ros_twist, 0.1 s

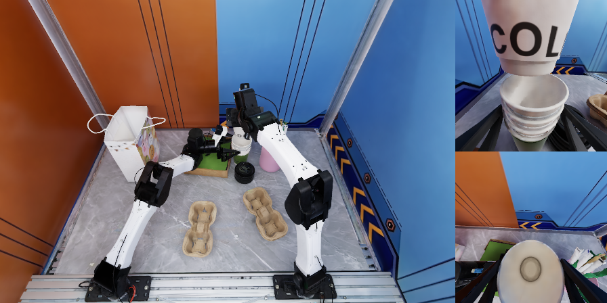R 534 -117 297, 84 4 -54, 5 -100 2, 88. L 530 -95 124, 5 -100 2, -100 -5 3, 85. Camera -137 -47 858, 65 -1 -76, -1 -100 0

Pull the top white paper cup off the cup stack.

right_twist: {linear: {x: 0.000, y: 0.000, z: 0.000}, angular: {x: 0.00, y: 0.00, z: 0.00}}
right_gripper: {position: 0.086}
left_twist: {linear: {x: 0.000, y: 0.000, z: 0.000}, angular: {x: 0.00, y: 0.00, z: 0.00}}
left_gripper: {position: 0.094}
